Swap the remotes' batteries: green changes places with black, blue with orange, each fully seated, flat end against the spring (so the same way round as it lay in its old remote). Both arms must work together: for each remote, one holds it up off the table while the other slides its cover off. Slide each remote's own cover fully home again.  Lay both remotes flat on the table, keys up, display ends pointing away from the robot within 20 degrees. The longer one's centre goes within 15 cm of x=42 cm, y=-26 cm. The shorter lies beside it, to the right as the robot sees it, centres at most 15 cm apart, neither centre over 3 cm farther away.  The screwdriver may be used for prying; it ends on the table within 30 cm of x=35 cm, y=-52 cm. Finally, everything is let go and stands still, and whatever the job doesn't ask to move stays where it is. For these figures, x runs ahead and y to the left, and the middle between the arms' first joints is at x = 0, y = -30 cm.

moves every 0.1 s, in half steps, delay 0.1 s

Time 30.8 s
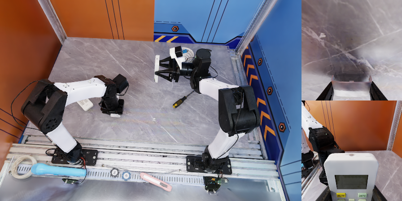C560 R508647373400501506506502600052 L457706346500600500600500495051

L495530492
L495530492
L497530492
L500500500500500500490
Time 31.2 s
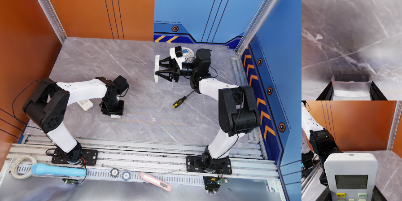C560 R508647373400501506506502600052 L457708346500600500600500495051

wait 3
L502502502502500500520
L502502502500500500520
L502502502502500500514
hold
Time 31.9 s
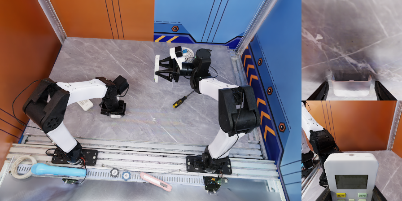C560 R508647373400501506506502600052 L457708346499600499600500495069

hold
hold
hold
hold
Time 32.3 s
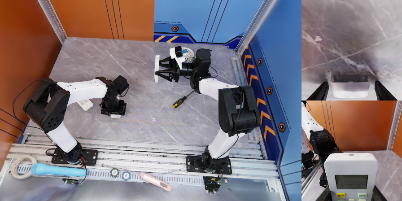C560 R508647373400501506506502600052 L457708346500600500600500495070

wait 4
L502470504506506494500
L505438508511514485500
L511432515518522477500
L515436519524530470500
L517458521524534468500
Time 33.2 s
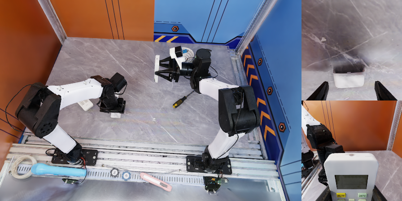C560 R508647373400501506506502600052 L458700348508599509599493489070

L517476519524538468500
L523480520528540466500
L528476526532540464500
L536468530533540460500
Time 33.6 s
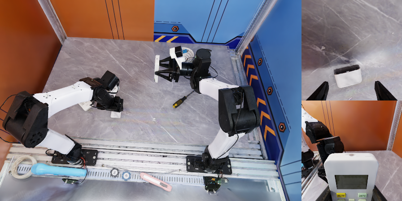C560 R508647373400501506506502600052 L458698350522596517595482474070

L538464533535542460500
L542462535537542459500
L544460533539544457500
L548456533541544457500
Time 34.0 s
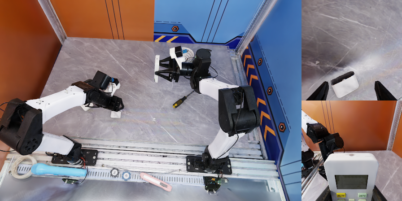C560 R508647373400501506506502600052 L460696353538589523588473460070

L550452535541544457500
L556446534543544457500
L559442536545544455500
L560442532545544455500
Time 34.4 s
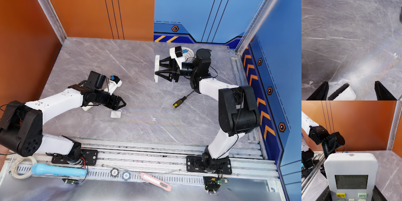C560 R508647373400501506506502600052 L465693357556578527575466443070

L560442532543544455500
L564442530543544457496
L566438530543544457500
L568434527545544455500
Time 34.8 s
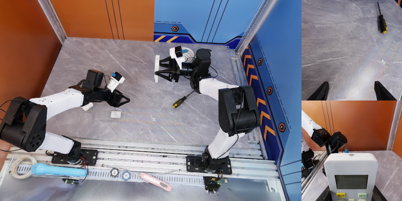C560 R508647373400501506506502600052 L472689361573563527558463428067

L568430527547542455500
L566424530549542455500
L566418530551542454500
L568412529551542452495
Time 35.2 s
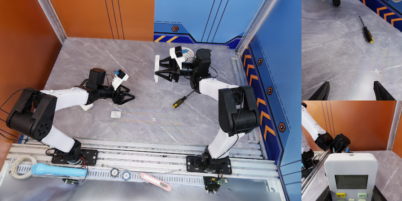C560 R508647373400501506506502600052 L481685365587544521538465415066

L570406529555544452495
L574400527555544452500
L576398523553544452500
L583396514551544452500
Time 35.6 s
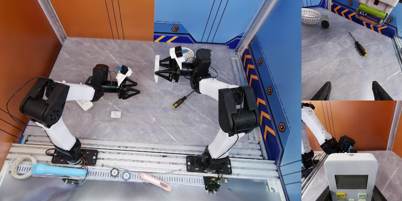C560 R508647373400501506506502600052 L490679371596525513519475405062

L585396510551542452500
L568412501542534463500
L548428493534526472500
L529442488527518480500
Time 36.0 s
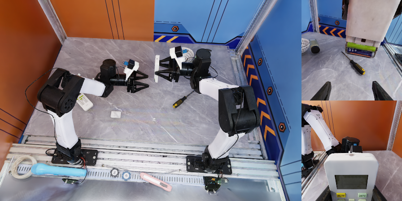C560 R508647373400501506506502600052 L501671374600508502503486401062

L525456490523514484500
L526466492519512489500
L526472494517512489500
L526472494515512489500
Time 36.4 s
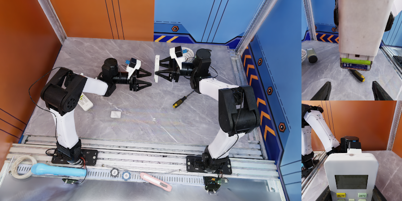C560 R508647373400501506506502600052 L504668374600504499499491400062

L518474495515510491500
L512476493513508491500
L508476493514508493500
L508476493514508493500
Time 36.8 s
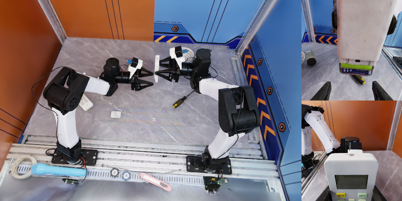C560 R508647373400501506506502600052 L505667374600503498498491400062

L508478493514508493500
L508478493514508493500
L506482494512506495500
L504490494508504495500
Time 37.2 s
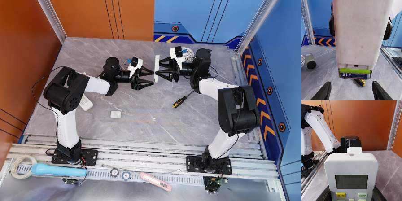C560 R508647373400501506506502600052 L506665374600501496496494400062

L502496496
hold
hold
hold
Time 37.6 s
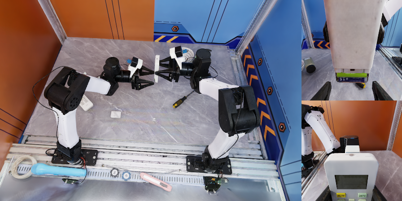C560 R508647373400501506506502600052 L506664373600500494494498400062

hold
L504506500
L508508499500500502500
L508508499
L504504502
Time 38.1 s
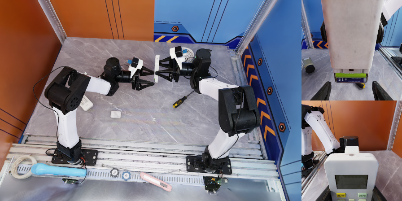C560 R508647373400501506506502600052 L507665372600500493493497400062

L502502504500498500492
L500502504500498500492
L500502504500498500494
hold
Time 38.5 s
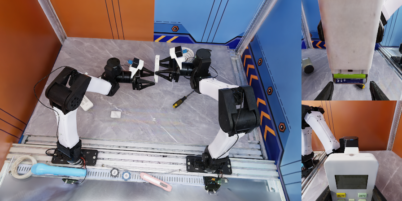C560 R508647373400501506506502600052 L507665372600500493493497400054

hold
hold
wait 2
L500500502500500500492
L500500502500500500492
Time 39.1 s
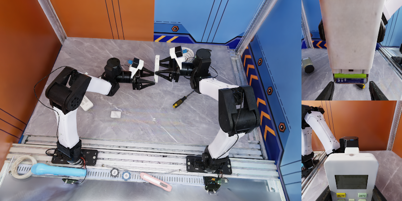C560 R508647373400501506506502600052 L507665372600500494494497400051

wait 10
L502500500
L504500500500498500500
hold
hold
hold
hold
hold
hold
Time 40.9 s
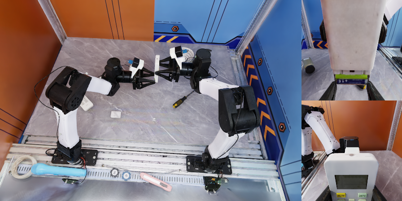C560 R508647373400501506506502600052 L508665373600500494494497400045

hold
hold
L502502498500500500495
L502502498500500500495
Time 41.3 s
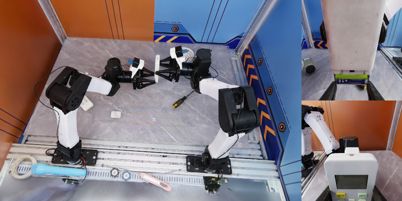C560 R508647373400501507507502600052 L508665373600500495495497400043

L502502500500500500494
L500502498500500500495
L500502498500500500495
L500502500500500500507
